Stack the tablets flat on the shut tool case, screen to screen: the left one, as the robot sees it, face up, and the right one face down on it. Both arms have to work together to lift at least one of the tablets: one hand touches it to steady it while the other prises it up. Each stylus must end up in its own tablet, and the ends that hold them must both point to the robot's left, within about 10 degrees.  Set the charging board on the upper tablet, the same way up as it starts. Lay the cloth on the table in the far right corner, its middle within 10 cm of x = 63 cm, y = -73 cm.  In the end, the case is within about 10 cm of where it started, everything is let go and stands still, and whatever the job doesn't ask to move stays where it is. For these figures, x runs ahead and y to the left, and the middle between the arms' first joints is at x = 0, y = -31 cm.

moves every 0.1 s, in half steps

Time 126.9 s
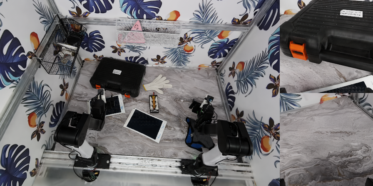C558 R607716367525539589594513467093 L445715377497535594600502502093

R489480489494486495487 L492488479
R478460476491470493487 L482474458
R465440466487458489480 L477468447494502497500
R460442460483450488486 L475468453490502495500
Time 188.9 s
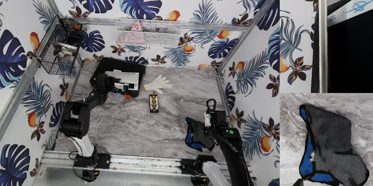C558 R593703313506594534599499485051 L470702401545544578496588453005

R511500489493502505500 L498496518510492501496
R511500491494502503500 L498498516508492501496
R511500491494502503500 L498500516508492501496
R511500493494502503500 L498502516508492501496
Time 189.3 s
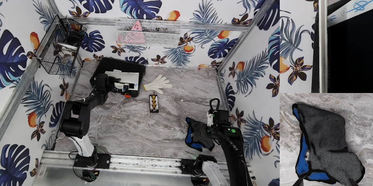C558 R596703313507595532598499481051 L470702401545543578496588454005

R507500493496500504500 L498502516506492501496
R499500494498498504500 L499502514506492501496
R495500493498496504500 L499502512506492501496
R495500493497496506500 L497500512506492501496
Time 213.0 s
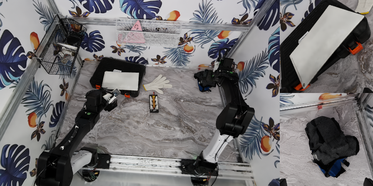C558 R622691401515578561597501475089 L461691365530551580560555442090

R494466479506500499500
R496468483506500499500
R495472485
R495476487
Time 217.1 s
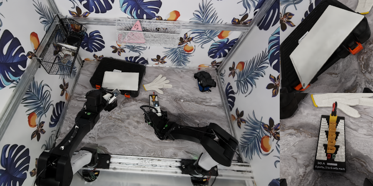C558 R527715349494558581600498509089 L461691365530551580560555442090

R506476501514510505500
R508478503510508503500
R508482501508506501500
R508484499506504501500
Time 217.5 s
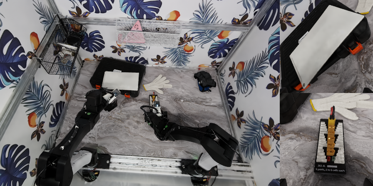C558 R527714349495556583600500506089 L461691365530551580560555442090

R506486499506504499500
R506488499
R504494498
hold
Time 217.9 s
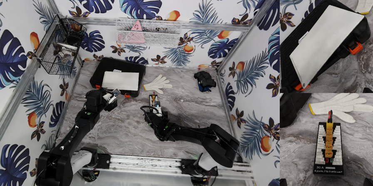C558 R528712349496554584600500505089 L461691365530551580560555442090

hold
hold
hold
hold
R500522520502500500500
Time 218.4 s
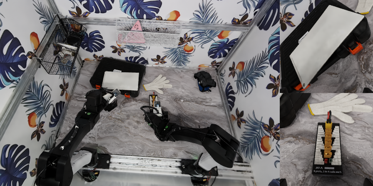C558 R528712349497554584600500504089 L461691365530551580560555442090

R500540540506502501500
R500558556510504499500
R504568563510504497500
R499546546510502499500
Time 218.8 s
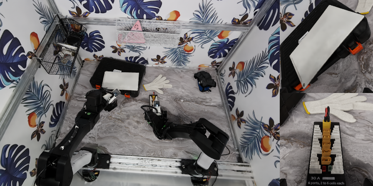C558 R529721355500551586600498502089 L461691365530551580560555442090

R496532544510500503500
R494526540510500503500
R497528534506500501500
R497532528
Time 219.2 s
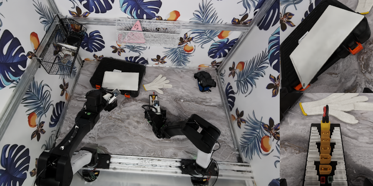C558 R529725359500548588600499500089 L461691365530551580560555442090

R493526525
R491526525
R492522523
R492518521
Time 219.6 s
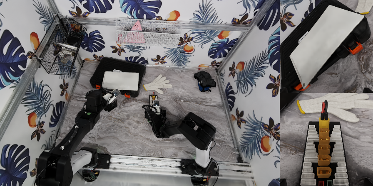C558 R529728361501547588600499500089 L461691365530551580560555442090

R490518521
R492524521
R492528521
R492526517
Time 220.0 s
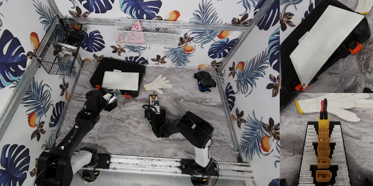C558 R529730362501546589600499499089 L461691365530551580560555442090

R490518515498494500486
R489514513500494502486
R489512513498496502493
R491514511
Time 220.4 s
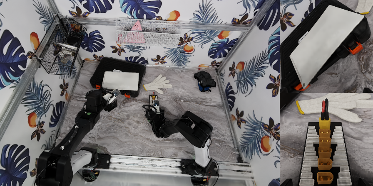C558 R529729363500546589600500499076 L461691365530551580560555442090

R493516511
R495518510
R495516508496496498460
R496510504498496498460
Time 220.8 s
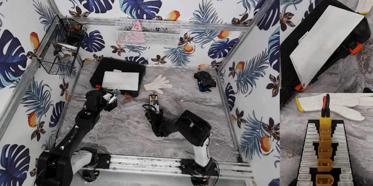C558 R529731364500547588600500500060 L461691365530551580560555442090

R496502502500498500460
R498502500500498500460
R500502500500498500460
hold
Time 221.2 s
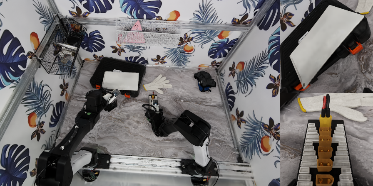C558 R528731364499547588600500501060 L461691365530551580560555442090

hold
hold
hold
hold
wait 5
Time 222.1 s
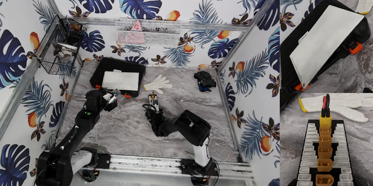C558 R528731364498547588600500502060 L461691365530551580560555442090

hold
hold
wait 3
R500488498
R500476500
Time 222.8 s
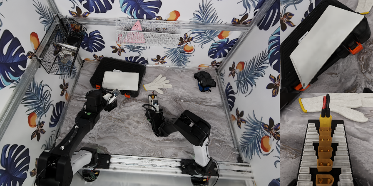C558 R528731364498547588600500502060 L461691365530551580560555442090

R498458502500498498490
R493438505500496498490
R487416511502492500490
R478396518504490502490
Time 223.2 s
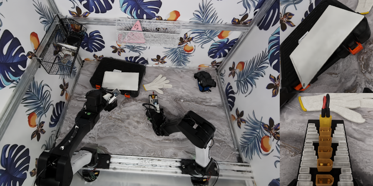C558 R529728363498550586600497504060 L461691365530551580560555442090

R471382525507488507490
R467376527507486507490
R474402522507488507490
R481430514506492505490
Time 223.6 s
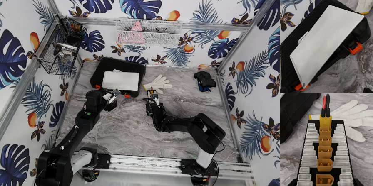C558 R526717366493550586600498509060 L461691365530551580560555442090

R485452509506496503490
R487458509508498505490
R485452513509498507490
R484448515511498509490
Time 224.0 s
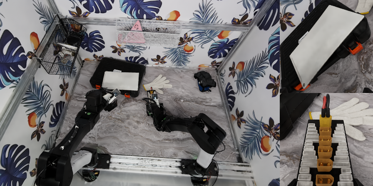C558 R526717366493551585599496511060 L461691365530551580560555442090

R485450513511498509490
R489458509509500507490
R493474505506500505490
R498490504
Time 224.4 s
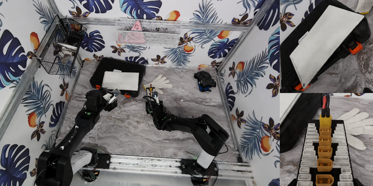C558 R524711367491548587599499511060 L461691365530551580560555442090

hold
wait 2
R481484514502494500490 L492500495
R461466528502488500490 L487498489
R442452540500480500490 L481498484
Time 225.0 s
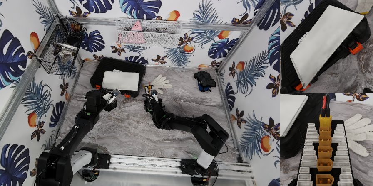C558 R521706370487545588599501514060 L460691365530551581560556443090

R453472529498482498490 L484500482
R455490526493480493490 L484504480
R455508524489478489490 L484510478
R444502533489476489490 L480510476
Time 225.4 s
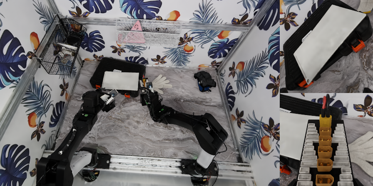C558 R513696376479542588598502522060 L457689363530550581561556444090

R455506526489480491490 L484510478
R449512527491476491490 L486510477
R443522530489472491490 L484510476494502499500
R436526536489468491490 L480510474
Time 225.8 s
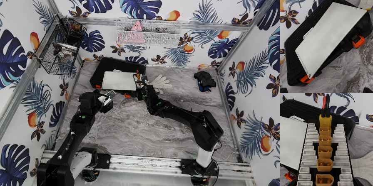C558 R505691382470542586595502532060 L454689361529550582561556444090

R428530541491464491490 L480510474
R422536540493460493490 L481512472
R422542538493460493490 L483514472494504499500
R420550536491458493490 L490514477494504499500
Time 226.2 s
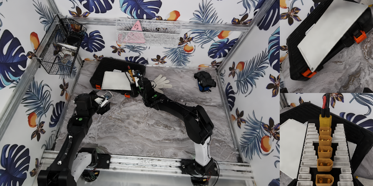C558 R494690390458542580589501546060 L451688359529550582561556444090

R420554536491458493490 L498514484496504500500
R428550533493462493490 L503514488494504499500
R431560531492468495490 L501514490
R435570526492472495490 L501510490
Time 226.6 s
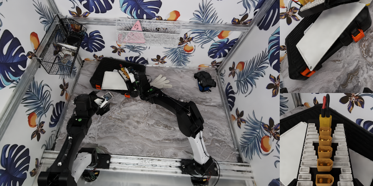C558 R484693398447542573581500559060 L451689358529551581560556443090

R446568519492478495490 L501508492
R457574512490484495490 L501506494
R465570509490490495490 L498506496
R469564511492494497490 L498504496
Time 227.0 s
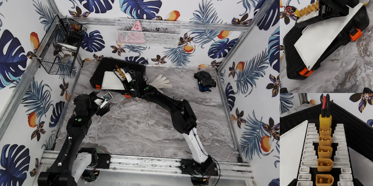C558 R478698401443544570578500563060 L451690357530552580560555442090

R477556506494494497490
R482558502492496497490
R484556500494496497490
R482554502494496497490
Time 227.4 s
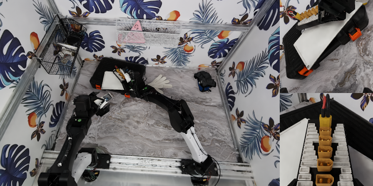C558 R477701403443544570578500563060 L451690357530552580560555442090

R484552500494496497490
R484550498494496497490
R486550497496496498490
R484552496496496500490
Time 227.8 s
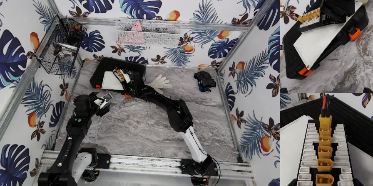C558 R476704403444545569578500563060 L451690357530552580560555442090

R486548497496496500490
R486544497496496500490
R486538495496496500490
R486536497
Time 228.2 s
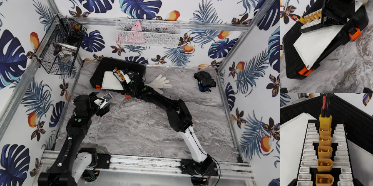C558 R476705404444546569578500563060 L451690357530552580560555442090

R486534497
R486534495
R488532495
R488518495
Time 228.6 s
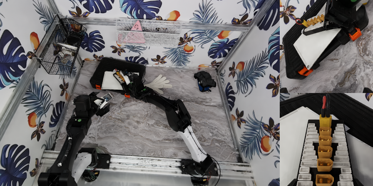C558 R476709404444547568577500563060 L451690357530552580560555442090

R490504495
R492504495
R496504496
R498504498
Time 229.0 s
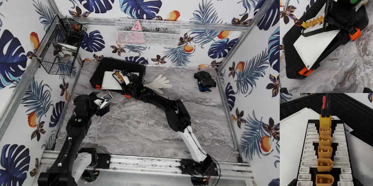C558 R474709403443546568576500565060 L451690357530552580560555442090

R500504498
R502504500
R502504500
R502504500
R502504498
R502504500
R502504500
hold
R502504500
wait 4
R502504500500500500523
R500504498500500500523
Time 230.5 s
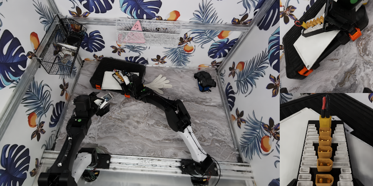C558 R474709403442546568576500565072 L451690357530552580560555442090

R500504498500500500521
R502506498
R502508498
R502508498
R507490495
R509470491
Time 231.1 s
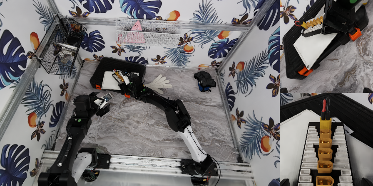C558 R474709403442545568576501565082 L451690357530552580560555442090

R516456481
R523438474
R536418459
R543402452
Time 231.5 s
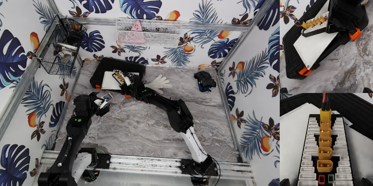C558 R477709400443549566576501565082 L451690357530552580560555442090

R548400446504500502505
R543406450506500505505
R538420458508500505500
R525438472506500505500
